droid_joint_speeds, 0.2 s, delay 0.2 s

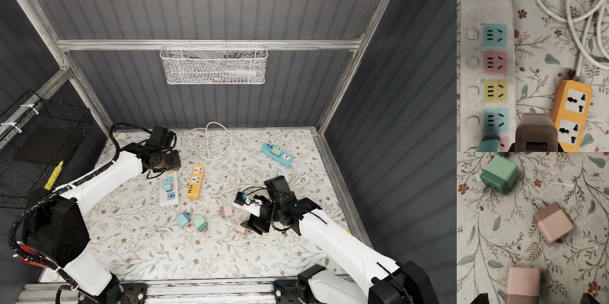R joints 22 67 37 -30 -27 -40, 218 -128 104, 22 60 -77, 94 -33 1, 67. L joints -23 102 82 -39 -8 -32, 425 154 145, 52 -6 -85, 15 -98 16, 26. Camera -52 -61 793, 63 -1 -77, -2 -100 0

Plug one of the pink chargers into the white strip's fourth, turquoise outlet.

[-0.02, 0.00, 0.00, 0.01, -0.02, -0.01, 0.28, 0.00, -0.04, -0.11, 0.09, -0.01, 0.00, 0.89]
